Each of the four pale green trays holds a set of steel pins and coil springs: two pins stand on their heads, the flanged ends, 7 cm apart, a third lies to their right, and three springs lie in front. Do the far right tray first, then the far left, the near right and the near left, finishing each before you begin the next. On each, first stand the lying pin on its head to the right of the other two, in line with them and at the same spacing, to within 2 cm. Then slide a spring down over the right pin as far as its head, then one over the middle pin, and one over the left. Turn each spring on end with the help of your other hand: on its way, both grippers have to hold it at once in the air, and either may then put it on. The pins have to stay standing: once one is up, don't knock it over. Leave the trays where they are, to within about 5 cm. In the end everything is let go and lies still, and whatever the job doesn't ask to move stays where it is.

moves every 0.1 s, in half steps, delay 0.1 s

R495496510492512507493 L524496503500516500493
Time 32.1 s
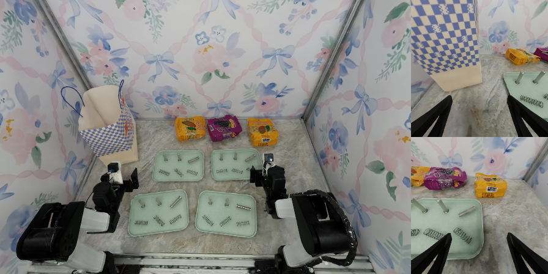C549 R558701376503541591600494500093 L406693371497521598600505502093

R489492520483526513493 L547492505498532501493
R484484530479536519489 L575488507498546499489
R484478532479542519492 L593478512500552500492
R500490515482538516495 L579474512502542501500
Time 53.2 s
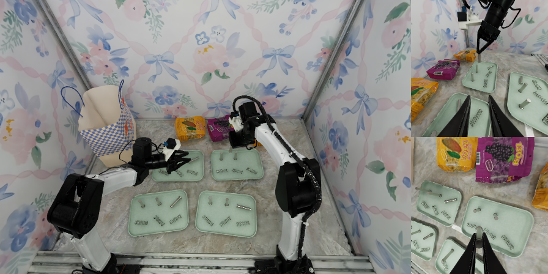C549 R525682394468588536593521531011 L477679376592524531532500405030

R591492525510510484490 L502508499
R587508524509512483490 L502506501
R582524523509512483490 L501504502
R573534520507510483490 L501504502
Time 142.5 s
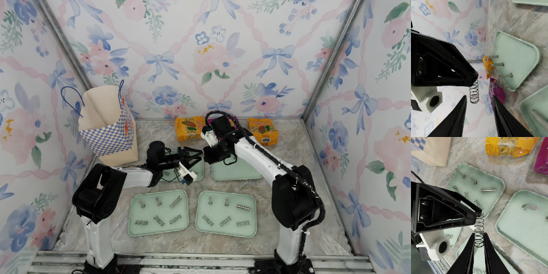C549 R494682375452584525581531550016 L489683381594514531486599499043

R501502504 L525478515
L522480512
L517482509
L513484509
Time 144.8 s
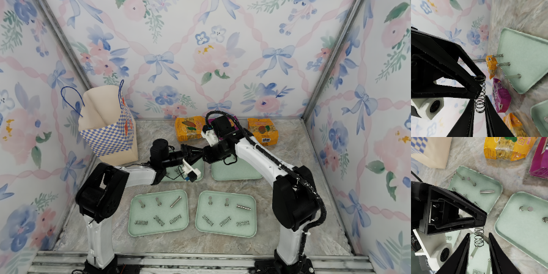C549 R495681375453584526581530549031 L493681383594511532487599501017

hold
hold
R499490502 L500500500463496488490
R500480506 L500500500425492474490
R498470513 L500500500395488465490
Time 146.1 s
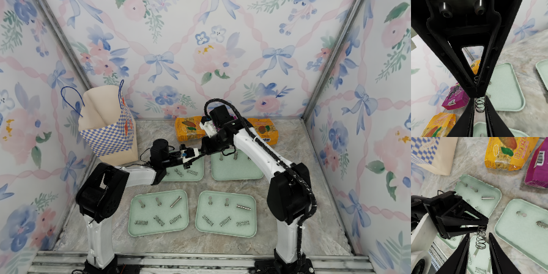C549 R493674380452584526581531549032 L493681383594512532524546415017

R498508520 L499496498425492474490
R496510520 L499496498409490469490
R495510518 L499496498423492473490
R496510516 L500494500451494481490
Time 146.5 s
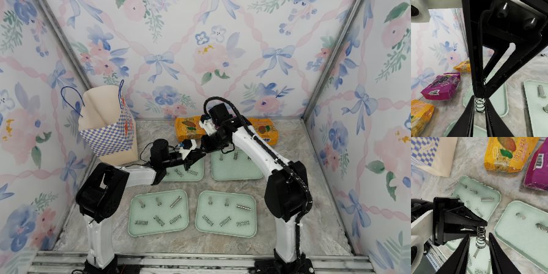C549 R492674382452584526582531549032 L493681383594512532531508405017

R498510513 L500494500476498490490
R498506513 L500494500490500495490
R500508513 L500494500
R499508511 L500494500
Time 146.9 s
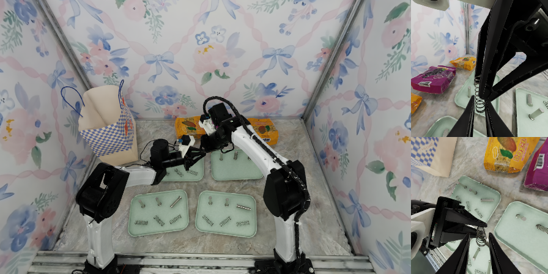C549 R492674383452584526582531549032 L493681383594512532533491406016

R499508511 L500494500
R499508511 L500494500
R499508511 L500494500
R500506508 L499496498
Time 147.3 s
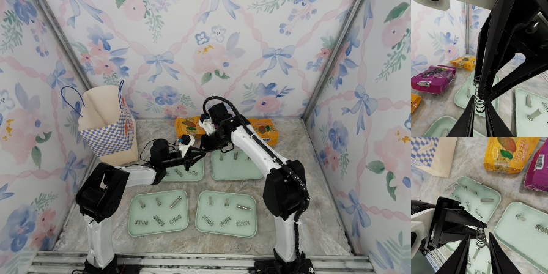C549 R492675383452584526581531549032 L493681383594512532533490406016

R499504504 L499496498
L499496498
L500496500
hold
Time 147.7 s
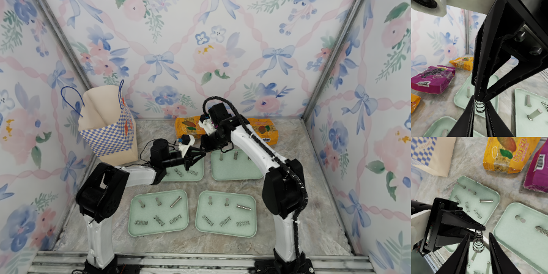C549 R492676384452584526581531549032 L493681382594512532533490406016

hold
hold
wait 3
R500500500500500500468
R500500500500500500467
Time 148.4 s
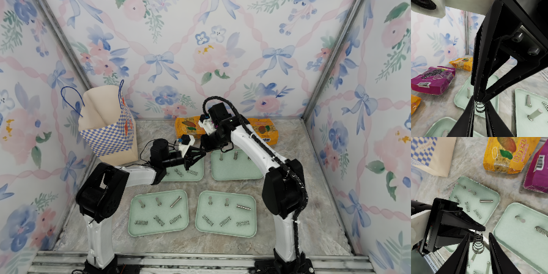C549 R492675384452584526581531550024 L493681382594511532533491406016

R500500500500500500484
R501500502502500499484
R501500502502500499484
L498500499500500500515
L495498497500500500515
L474498491500500500513
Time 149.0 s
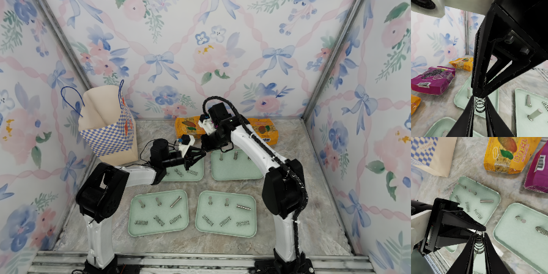C549 R492675384452584526581531550016 L493680382595511531532491406023

R503502497 L454500487
R523510508492514502490 L429500478501498510500
R542516521487526504490 L412492472503498518500
R565526535483534505490 L427482472504502522500
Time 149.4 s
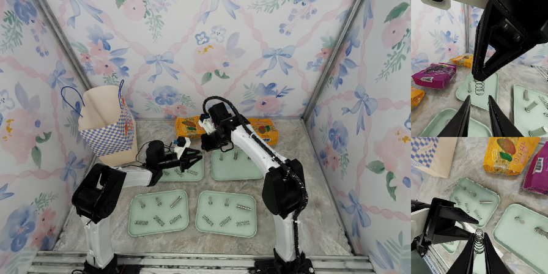C549 R493675385452584527582531549016 L487682381594513532533491406030

R575534540483538505490 L447490468502504522500
R575542540480536504490 L461512466497506524500
R570546539481532506490 L474526470491504519500
R568544540481530506490 L484524475491504513500
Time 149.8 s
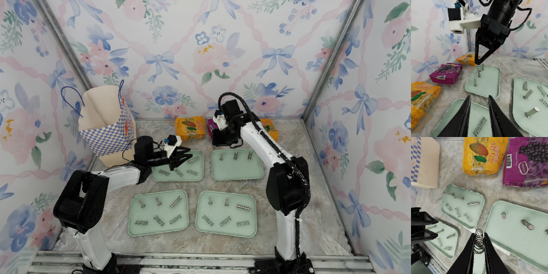C549 R505678392456585530589535531016 L478678379592520533533500406030

R569536542483530507490 L490516480492502507500
R544520529490522507490 L493508483493502504500
R537522525490522507490 L493504485494500502500
R529526520490522507490 L493502485494500502500
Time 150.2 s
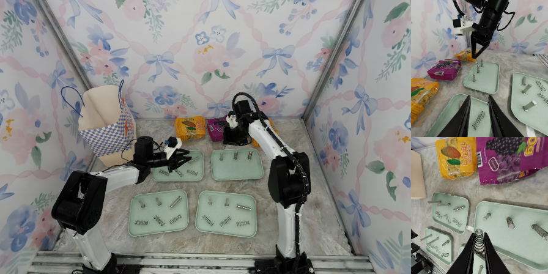C549 R517685399460587530592537515016 L477680378592524531532500405030

R528536523490522507490 L494500487
R528538523490520507490 L496498493
R525530520493518506490 L497500497
R512528511493518506490 L499504498
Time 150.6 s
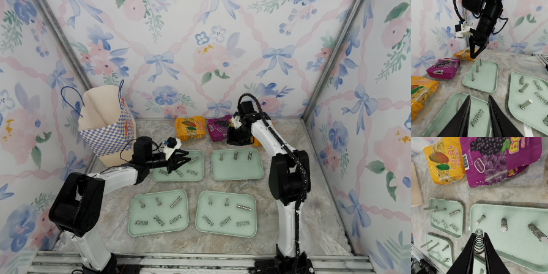C549 R521689402461587530592539506016 L477680377592525531532499405030

R499528504493516506490 L499504498
R498534499491516505490
R498532499491516505490
R498532499490516503490
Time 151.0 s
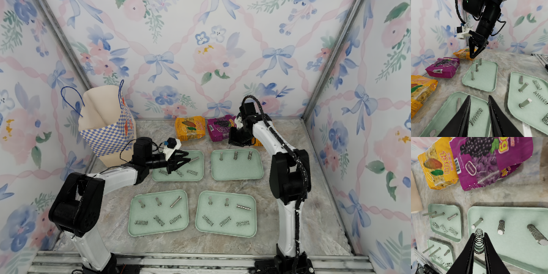C549 R523692403462587531591541498016 L477680377592525531532498405030

R497534497490516503490
R497536497490516501490
R496532495492514500490
R497526497494510500490
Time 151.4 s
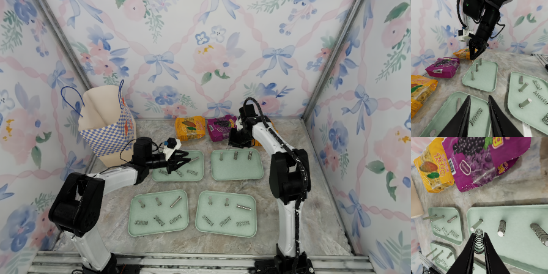C549 R523694403462587532590542492016 L477680377592525531532498405030

R494520495496506499490
R494516495
R494516495
R494518493
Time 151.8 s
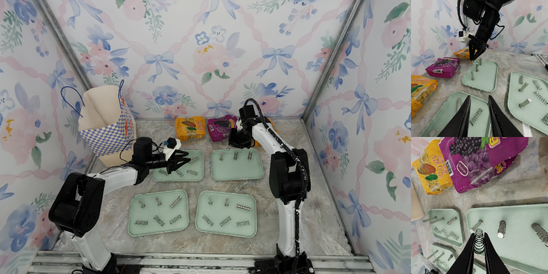C549 R523695403462587532590543489016 L477680377592525531532498405030

R496516495
R499512496
R502506499
hold
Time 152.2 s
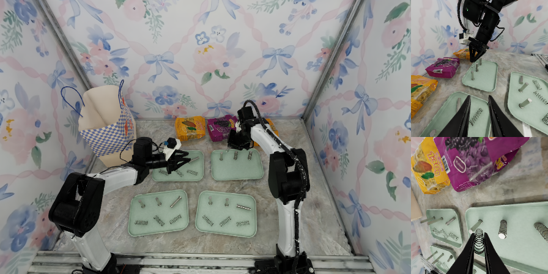C549 R522697402463588531590542488016 L477680377592525531532498405030

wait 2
R496500499
R489500499
R485500498
R482500497
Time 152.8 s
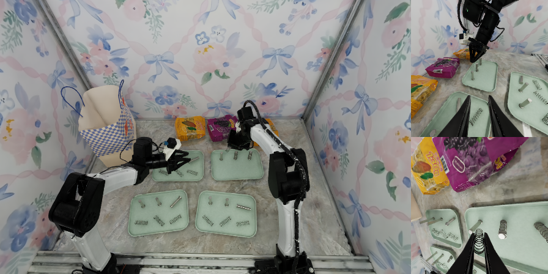C549 R522697402463588531590542487016 L477680377592525531532498405030

R482502497
R482502497
R484502496
R484504496
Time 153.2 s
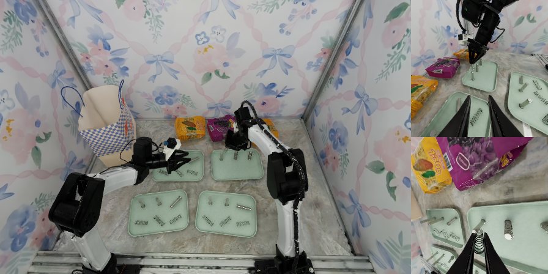C549 R519697402463588531590542488016 L477680377592525531532498405030

R489502497
R494502500
hold
hold
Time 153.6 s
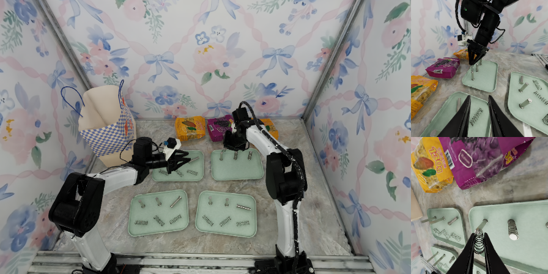C549 R517697402463588531590542488016 L477680377592525531532498405030

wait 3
R496500499
R491500498
R489500497500498500490
R488500495
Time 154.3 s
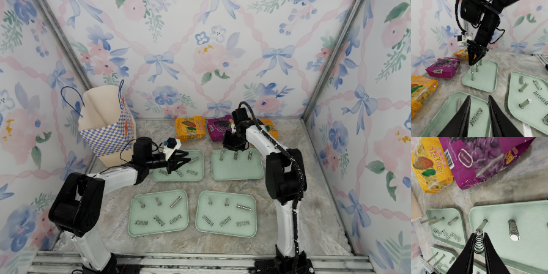C549 R517697402463588531590542488016 L477680377592525531532498405030

R490500495500496500490
R491498497
R495498497
R495498497
